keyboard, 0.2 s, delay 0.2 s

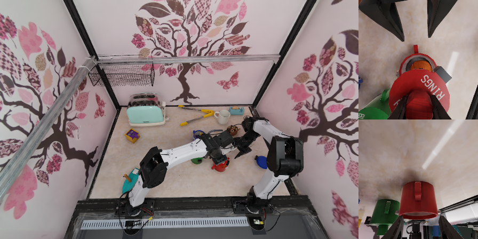R 314 787 398, -42 87 -24, 47 -2 -88, 48. L 215 741 352, 42 89 16, 35 1 -94, 28. Camera 879, -1 76 65, 100 1 0

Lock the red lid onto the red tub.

L> a1 x28
